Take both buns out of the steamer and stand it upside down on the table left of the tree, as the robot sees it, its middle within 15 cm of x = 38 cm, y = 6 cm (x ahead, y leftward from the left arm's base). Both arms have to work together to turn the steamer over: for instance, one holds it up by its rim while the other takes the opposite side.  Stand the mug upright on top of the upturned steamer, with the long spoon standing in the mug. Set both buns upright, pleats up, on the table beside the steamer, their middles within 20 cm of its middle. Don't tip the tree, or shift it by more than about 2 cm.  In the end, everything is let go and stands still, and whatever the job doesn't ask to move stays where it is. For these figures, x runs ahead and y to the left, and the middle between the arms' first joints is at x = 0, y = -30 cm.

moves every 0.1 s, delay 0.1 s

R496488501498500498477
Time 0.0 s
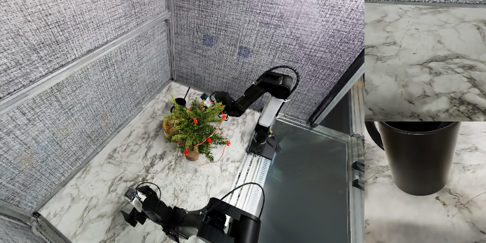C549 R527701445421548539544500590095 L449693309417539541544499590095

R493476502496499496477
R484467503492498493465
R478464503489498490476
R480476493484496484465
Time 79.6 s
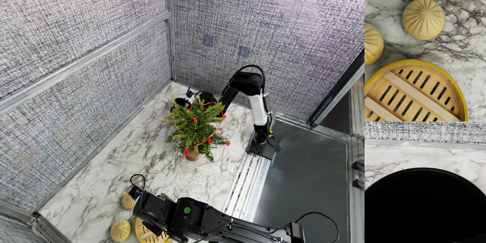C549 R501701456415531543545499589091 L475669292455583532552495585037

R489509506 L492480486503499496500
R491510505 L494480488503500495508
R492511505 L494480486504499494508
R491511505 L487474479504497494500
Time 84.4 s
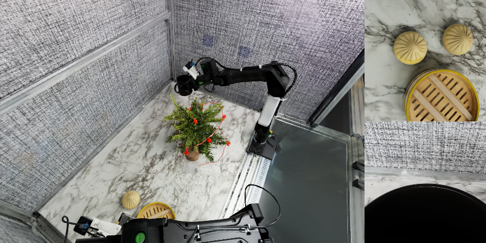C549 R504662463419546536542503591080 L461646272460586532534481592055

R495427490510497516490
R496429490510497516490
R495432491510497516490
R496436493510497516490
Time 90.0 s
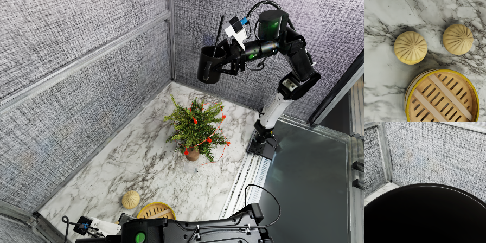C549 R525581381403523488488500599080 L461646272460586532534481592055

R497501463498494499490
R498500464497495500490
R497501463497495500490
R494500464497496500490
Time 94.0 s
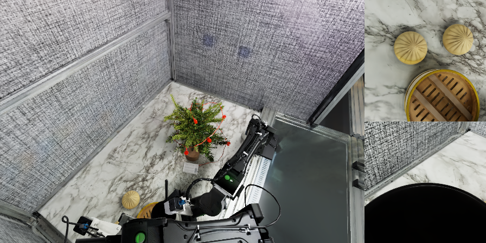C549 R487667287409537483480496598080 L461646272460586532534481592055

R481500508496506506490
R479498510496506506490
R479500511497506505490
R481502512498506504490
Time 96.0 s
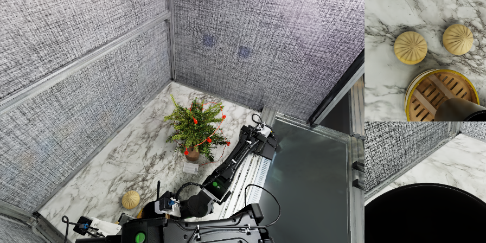C549 R478674289406532487486498599080 L461646272460586532534481592055

R502501498
R502501498
R501501499
hold
R498509500
R496518501
R495529501
R495538501500500499490
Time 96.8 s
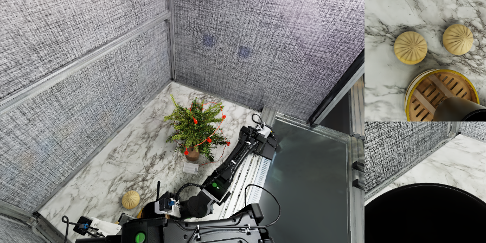C549 R477675289406531487486499599080 L461646272460586532534481592055

R496543502
R497544503
R498538504
R499530503
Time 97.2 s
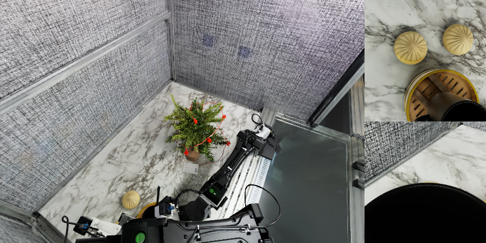C549 R477685289406532488487498599080 L461646272460586532534481592055

R499522502
R499517502
R499514503
R500513503
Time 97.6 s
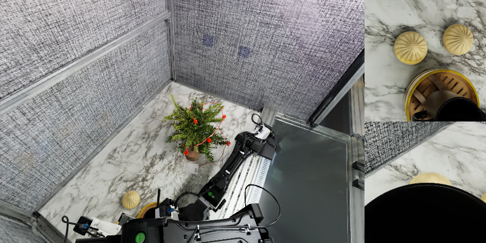C549 R476690288406531488487499599080 L461646272460586532534481592055

R500512503
R501513504
R501514504501500497515
R501514504501500497515
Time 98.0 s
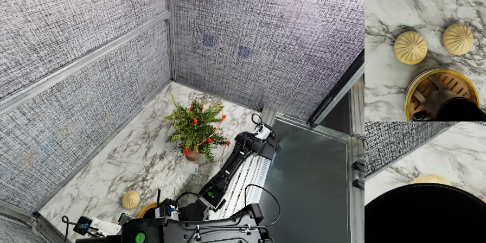C549 R476690288405530488487500599080 L461646272460586532534481592055

R501512503501499498514
R502516504503499496500
R504519504504499495500
R504514502504499495500
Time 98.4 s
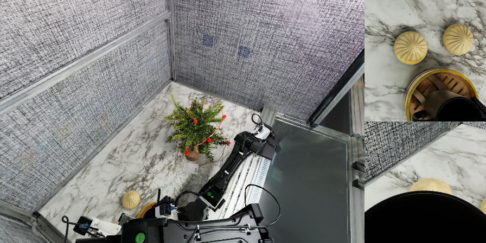C549 R475690289405528488487502599094 L461646272460586532534481592055

R511508501503499496500
R519503501503499496500
R529494502502499497500
R534476504
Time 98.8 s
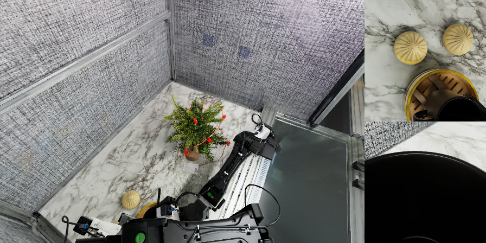C549 R478696291406533489487498599094 L461646272460586532534481592055

R539458504497499502500
R540448505496499503500
R535443506494500504500
R530444508494500504500
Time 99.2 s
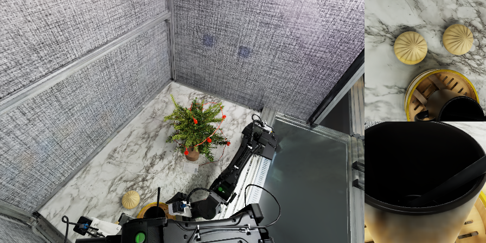C549 R488694294408537488485495599094 L461646272460586532534481592055

R519460506495501503500
R511476503497501502500
R505488500
R505494500
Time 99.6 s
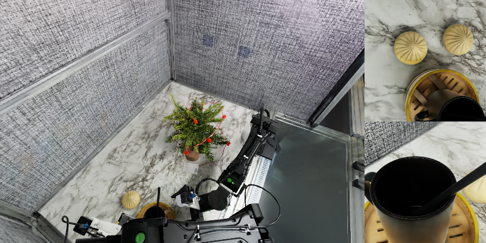C549 R495681296407534485485501599094 L461646272460586532534481592055

R505494500
R505494500
R505493499
R504492499
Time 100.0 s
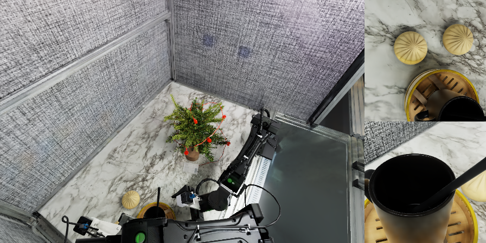C549 R495682296407534486485500599094 L461646272460586532534481592055

R502492500
R500493501
R499496501
hold
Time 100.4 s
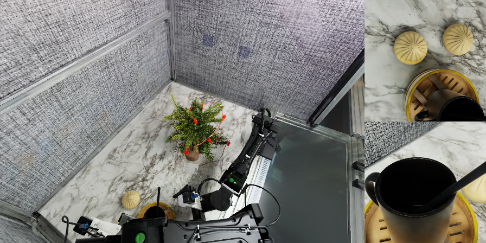C549 R496680296407534486485500599094 L461646272460586532534481592055

R499502501
hold
hold
hold
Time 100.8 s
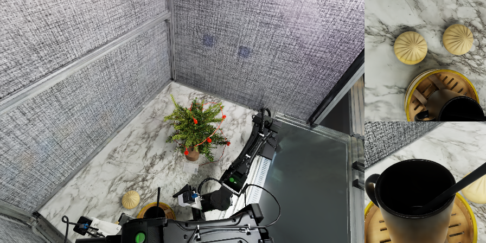C549 R496679296407533486485500599094 L461646272460586532534481592055

hold
hold
hold
hold
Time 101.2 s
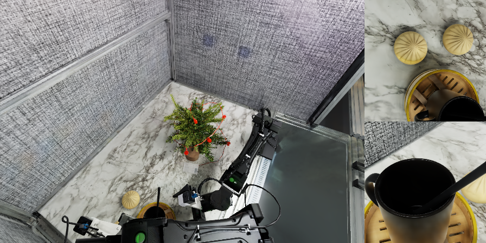C549 R496680296407534486485500599094 L461646272460586532534481592055

hold
hold
hold
hold
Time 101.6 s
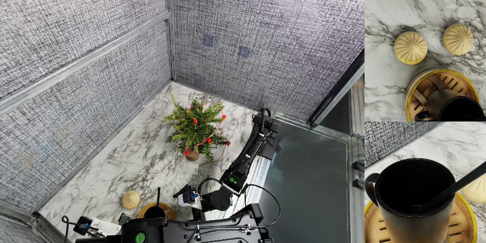C549 R496680296407534486485500599094 L461646272460586532534481592055

done
